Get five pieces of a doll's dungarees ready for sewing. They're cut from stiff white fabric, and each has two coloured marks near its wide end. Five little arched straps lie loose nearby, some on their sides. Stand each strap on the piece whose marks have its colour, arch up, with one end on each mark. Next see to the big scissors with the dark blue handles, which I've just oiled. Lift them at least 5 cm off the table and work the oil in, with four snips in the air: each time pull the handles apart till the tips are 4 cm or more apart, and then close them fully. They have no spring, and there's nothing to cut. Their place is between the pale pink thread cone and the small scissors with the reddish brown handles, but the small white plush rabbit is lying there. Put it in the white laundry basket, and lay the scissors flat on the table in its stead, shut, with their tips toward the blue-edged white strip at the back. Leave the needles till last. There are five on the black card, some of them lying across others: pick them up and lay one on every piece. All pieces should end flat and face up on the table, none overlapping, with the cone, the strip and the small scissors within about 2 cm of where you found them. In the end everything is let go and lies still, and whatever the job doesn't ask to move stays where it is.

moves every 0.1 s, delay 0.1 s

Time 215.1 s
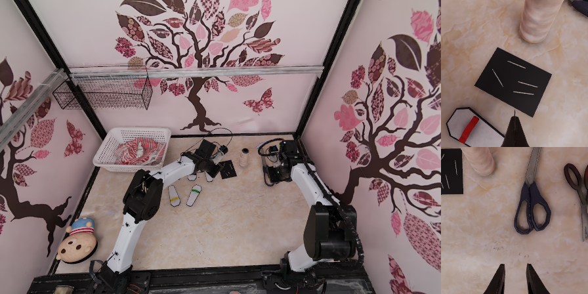C549 R559693375491591540597500523025 L497712398543581540570498429000

L454467520508468496500
L454465521508468496500
L454465519508468496500
L453472517507469497500
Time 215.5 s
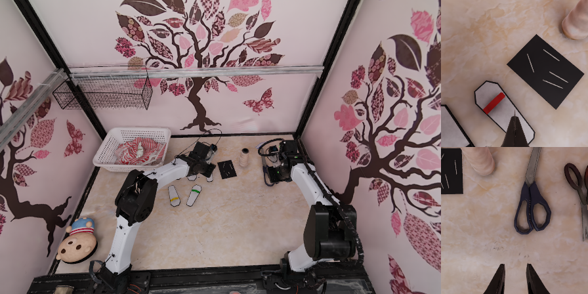C549 R559693375491591540597500523025 L485712400529581550587499451000

L451479513506469498500
L453484512505470498500
L457486511505472499500
L463484512506476499500
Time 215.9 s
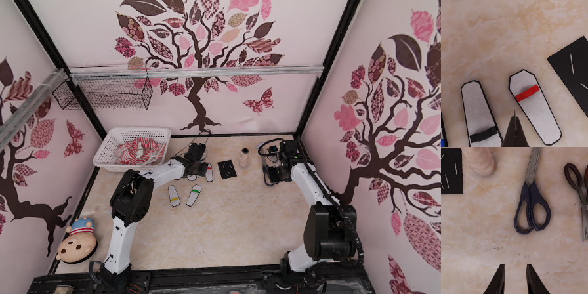C549 R559693375491591540597500523025 L474715401515582555597500475000

L473480510506483499500
L478483510506485499500
L481486509505487500500
L482490509505487500500
